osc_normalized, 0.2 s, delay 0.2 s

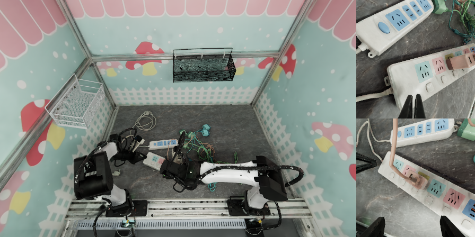R 162 83 132, 50 36 -79, 14 -93 -34, 69. L 255 248 67, 20 -69 -69, -59 -65 48, 0. Camera -125 43 879, 64 0 -77, -1 -100 -1

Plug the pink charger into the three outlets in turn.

[-0.001, 0.002, -0.004, -0.006, -0.003, 0.007, -0.51, 0.001, 0.009, 0.028, 0.000, 0.000, 0.000, 1.00]
